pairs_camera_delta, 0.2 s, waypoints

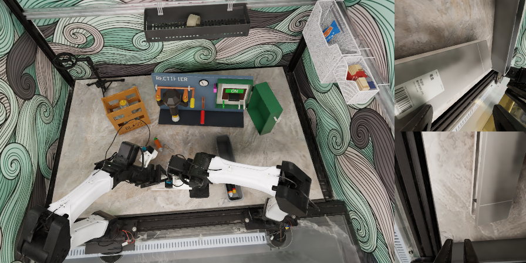R 4 209 887, -3 45 89, -2 -89 45, 12. L -133 184 922, 73 30 62, 69 -32 -65, 71. Camera 992, -1 -46 -89

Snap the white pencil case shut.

R: position x=+1 y=+0 z=+1 rotation rx=-0.1 ry=+0.5 rz=-0.3 grip=-1 | L: position x=-3 y=+11 z=+16 rotation rx=-1.3 ry=-5.0 rz=-0.7 grip=+1
